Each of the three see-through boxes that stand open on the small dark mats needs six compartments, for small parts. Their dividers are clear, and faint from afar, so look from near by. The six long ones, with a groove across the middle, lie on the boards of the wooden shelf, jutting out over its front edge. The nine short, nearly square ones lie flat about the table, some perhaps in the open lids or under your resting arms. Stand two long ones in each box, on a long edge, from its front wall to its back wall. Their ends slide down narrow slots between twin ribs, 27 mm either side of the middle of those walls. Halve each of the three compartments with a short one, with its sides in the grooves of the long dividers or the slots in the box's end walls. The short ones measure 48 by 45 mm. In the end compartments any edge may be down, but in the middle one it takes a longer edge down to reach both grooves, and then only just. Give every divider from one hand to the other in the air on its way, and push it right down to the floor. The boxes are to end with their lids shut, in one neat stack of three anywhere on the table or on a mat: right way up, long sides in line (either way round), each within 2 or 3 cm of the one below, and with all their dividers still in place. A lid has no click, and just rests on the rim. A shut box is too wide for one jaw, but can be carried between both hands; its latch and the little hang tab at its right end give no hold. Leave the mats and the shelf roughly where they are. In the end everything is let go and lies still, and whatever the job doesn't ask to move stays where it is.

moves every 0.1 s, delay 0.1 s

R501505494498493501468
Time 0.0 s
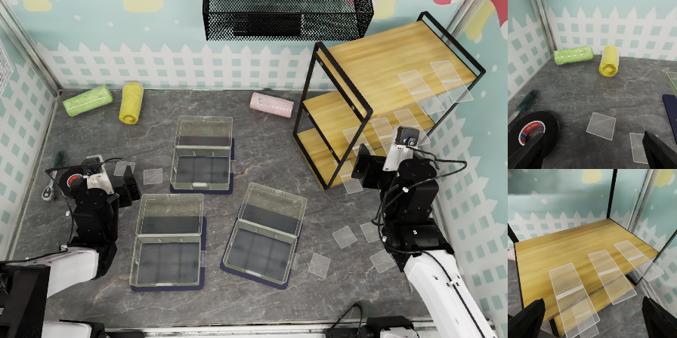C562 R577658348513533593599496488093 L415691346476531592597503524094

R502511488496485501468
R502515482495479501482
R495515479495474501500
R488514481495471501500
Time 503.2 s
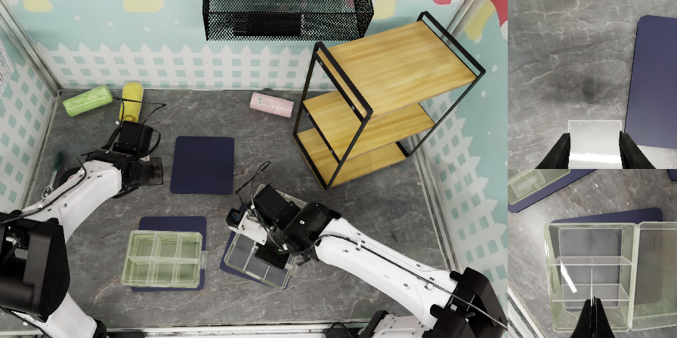C562 R513694301476597510540500592001 L437703351495591542599500512047

L500502501
L501503500
L501503500
L500503500
L500503500
L500504499
L500504499
L500504499
L500503499
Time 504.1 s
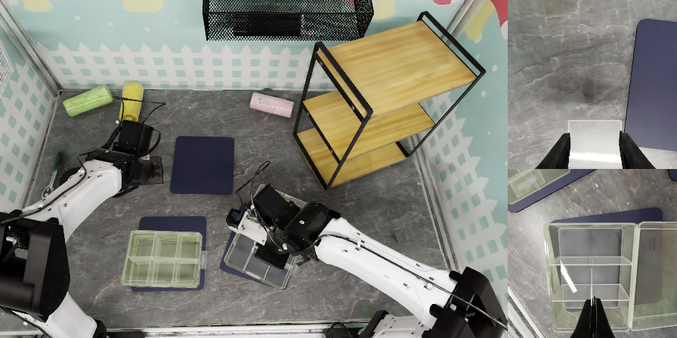C562 R513694301476597510540500592001 L437703351495591542599500512047

L500502499
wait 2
R500503500
R500505500
R500505500
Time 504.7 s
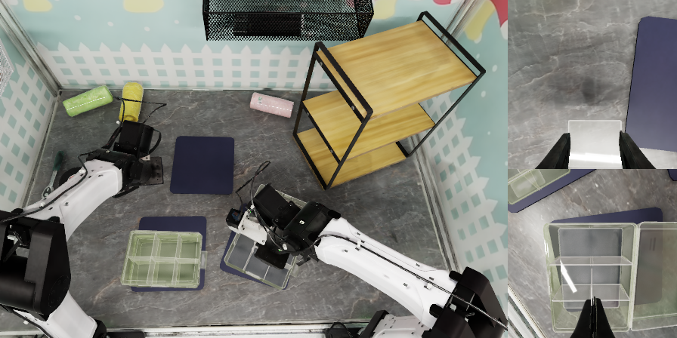C562 R513694301476597510540500592001 L437703351495591542599500512047

R501505499
R501506499
R502506498
R502506498
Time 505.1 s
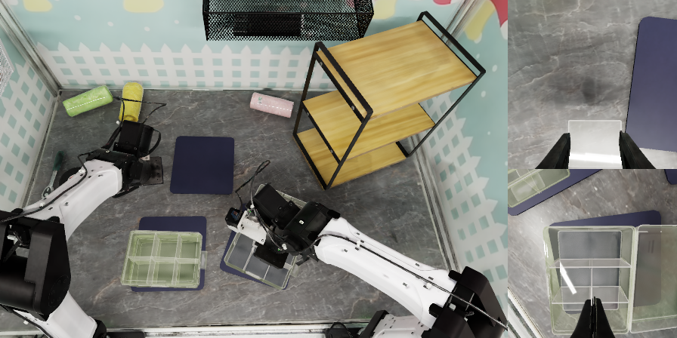C562 R512694301475596511540500592001 L437703351495591542599500512047

R503505498
R503505497
R503505497
R502503498
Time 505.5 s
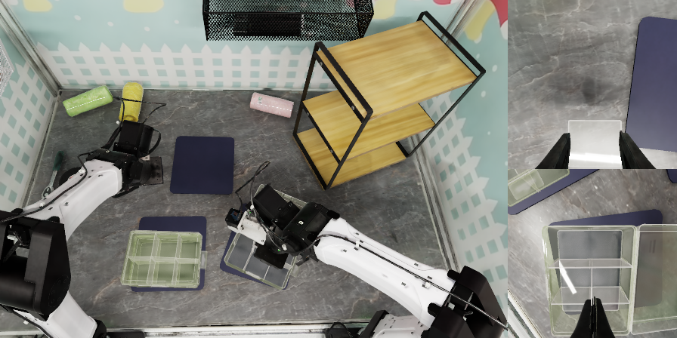C562 R513695301476596511540500592001 L437703351495591542599500512047

hold
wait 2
R500501500
R500503500
R500504500
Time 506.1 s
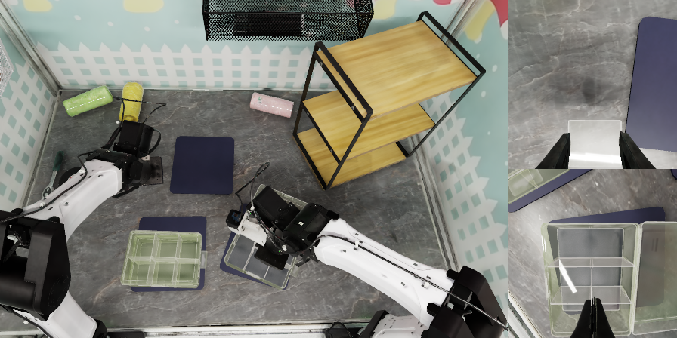C562 R513696301476596510540500592001 L437703351495591542599500512047

R500505500
R499504500
R499504500
R499505500
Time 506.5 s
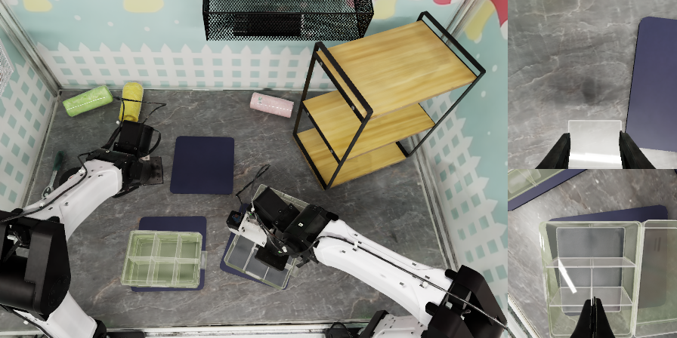C562 R513697301476596510540500592001 L437703351495591542599500512047

R500507501
R500505501
R499503501
hold
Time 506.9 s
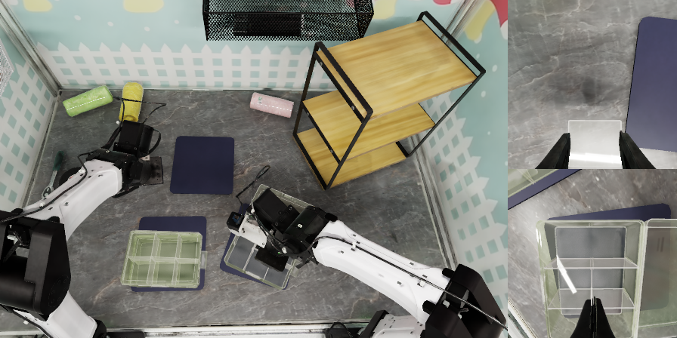C562 R513698301476597510540500592001 L437703351495591542599500512047

hold
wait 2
R500509500
R500515500
R501517500
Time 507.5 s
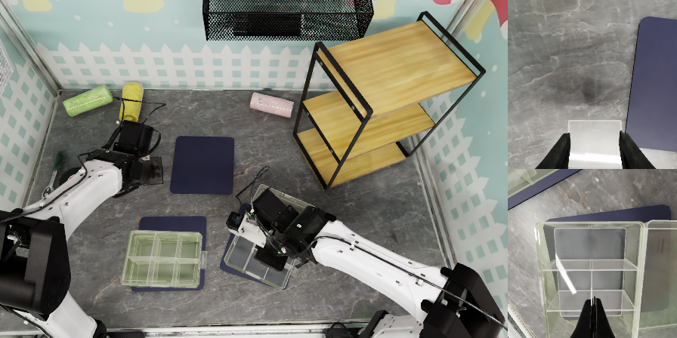C562 R513700301476597510540500592001 L437703351495591542599500512047

R500515501
R498511502
R498510502501500502500
R498509502
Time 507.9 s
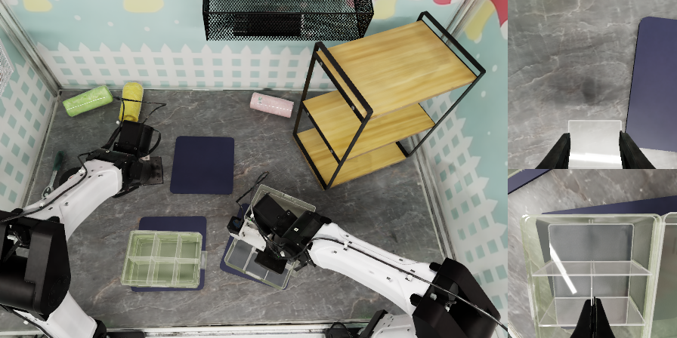C562 R513705300477597510540500592001 L437703351495591542599500512047

R498509502
R498506502
R498506502
R499506502
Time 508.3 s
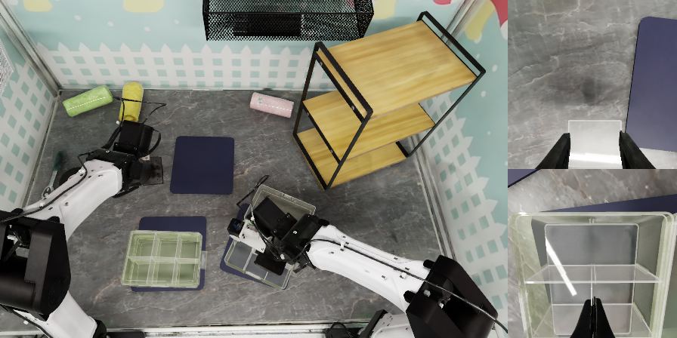C562 R513708300476596510540500592001 L437703351495591542599500512047

R499505501
R500503501
R500503501
R500503501
R500503501
R500503501
R500503501
R500503501
R500503500
R500503500
R500503500
R500503500
R500503500
R500503500
R500502500500500500540 L505485498502502500500
R500501500500500500540 L509471497505503501500
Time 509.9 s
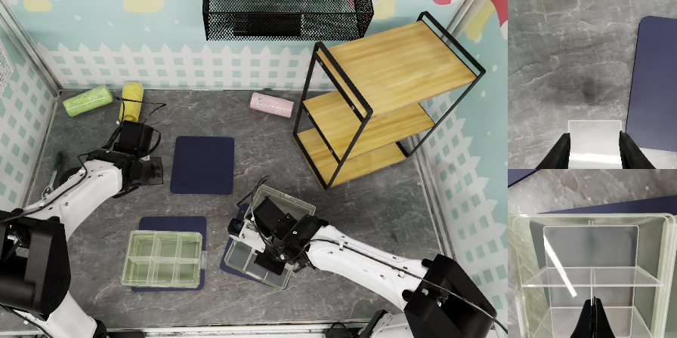C562 R513708301475596510540501592007 L437703351495591541599500512047

R501499500500500500526 L511462496506504501500
R499495501 L522456494513507501500
R499494501 L531457493519510502500
R500495500 L525469494516508503500
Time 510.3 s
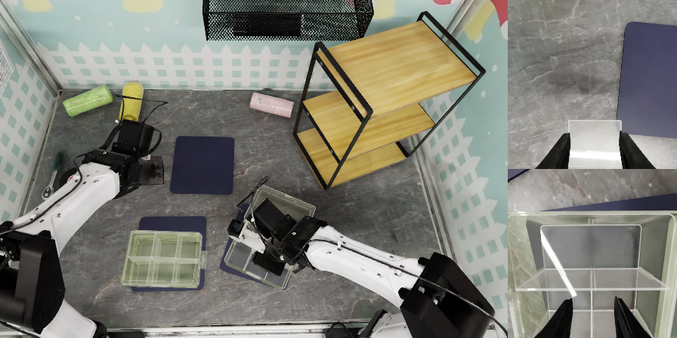C562 R513710300475596510540501592040 L440696349497589546600499508047

R500483500 L526471495518508504500
R500472500 L527469499522508504500
R498458504499501502500 L528467497523509504500
R495445510499501506500 L529464499524509503500
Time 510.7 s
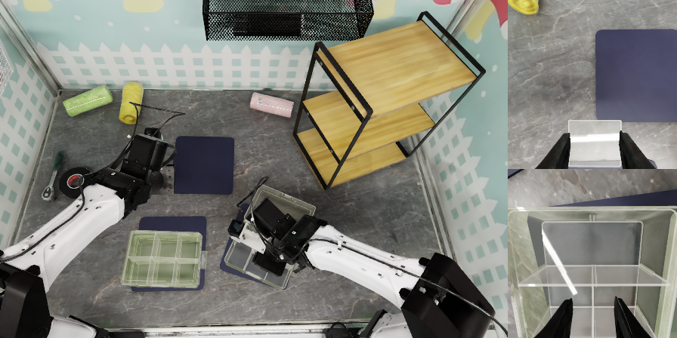C562 R513708300476597509540501592040 L450691344500582557600502498047

R495441512499501508500 L526463504524508502500
R499456506498500505500 L516470506519504501500
R499461506496500507500 L515472504518504501500
R497461510494501510500 L518471503519505501500
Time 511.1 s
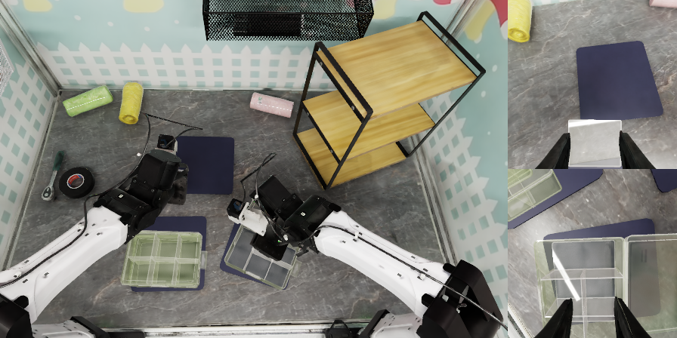C562 R511695305469595510543504590040 L457686342504572569599505490047

R494455518494502514500 L522470498520507501500
R492463514496500512500 L518472501518505501500
R491467512495499512500 L516471502518505500500
R491467511493499512500 L516471501519505500500
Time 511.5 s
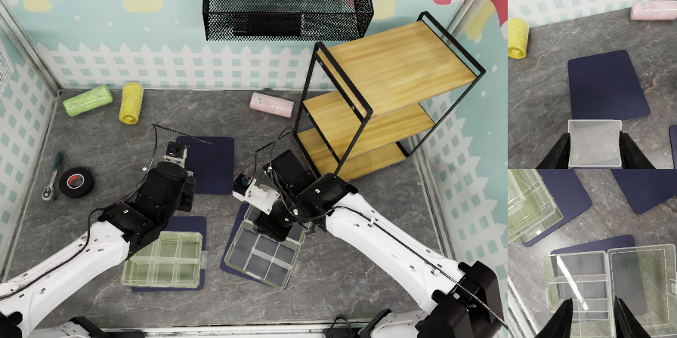C562 R510684313459591508546513588040 L463683339508564576598508483047

R489459517493500515500 L519470498521506500500
R491464514495500512500 L517471499518505499500
R491464511495499513500 L517469501519505499500
R490464511493499514500 L518468500520505498500
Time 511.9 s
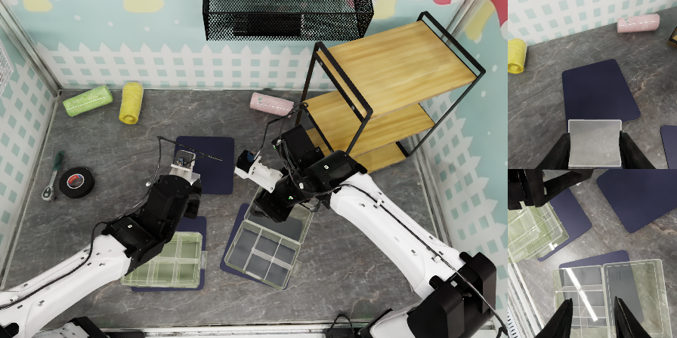C562 R508675320448585506547523585040 L467681337512555582597512478047

R488458516493500516500 L520468497521506499500
R491465512495500513500 L517471498518505498500
R491464510494500513500 L516468499519505498500
R491462511493501514500 L517466498520505497500
